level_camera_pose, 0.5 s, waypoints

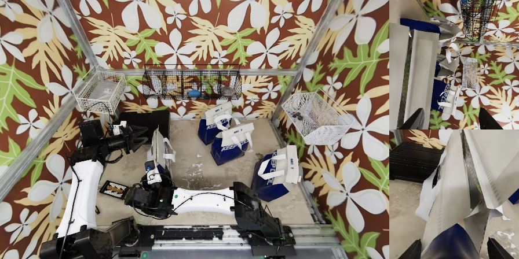R -163 632 315, -14 35 93, 98 -11 19, 68. L -211 493 409, 77 27 58, 20 -96 17, 57. Camera 839, 0 75 66, 100 1 0
R459658329486535593598489519068 L447623352577527558520404517057

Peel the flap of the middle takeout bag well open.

R458655327483533593598497519070 L448623352578527557520404518056
